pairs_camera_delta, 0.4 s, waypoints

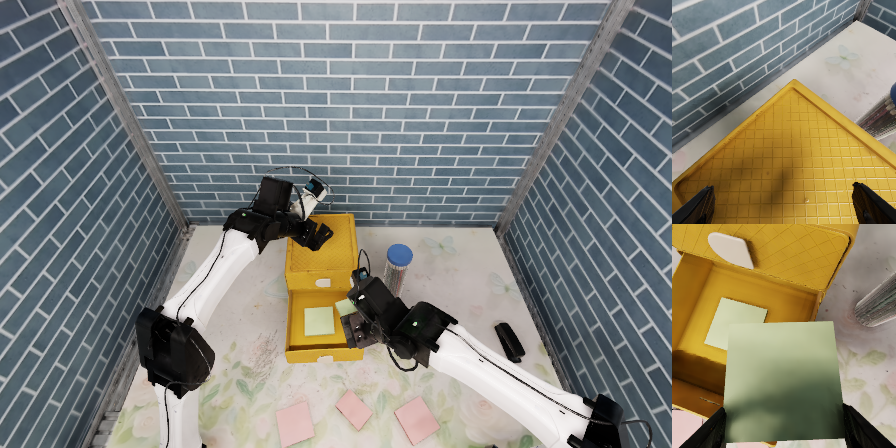R 61 216 728, -24 18 96, 93 -24 28, 76. L -53 3 839, 52 1 85, 74 50 -46, 93. Camera 888, 0 -68 -73

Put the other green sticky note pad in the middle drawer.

R: position x=-58 y=+8 z=+20 rotation rx=+1.9 ry=+10.3 rz=+10.6 grip=-11 | L: position x=+0 y=+0 z=+1 rotation rx=+0.0 ry=-0.1 rz=+0.1 grip=+1
